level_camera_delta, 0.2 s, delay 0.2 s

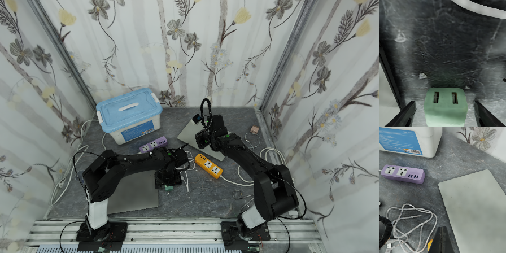R 38 716 516, -50 67 56, 75 1 66, 0. L -103 869 321, -2 99 -13, 98 4 19, 72. Camera 887, 0 78 63, 100 0 0

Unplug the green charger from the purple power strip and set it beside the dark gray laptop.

R500500500 L497448507502500497501
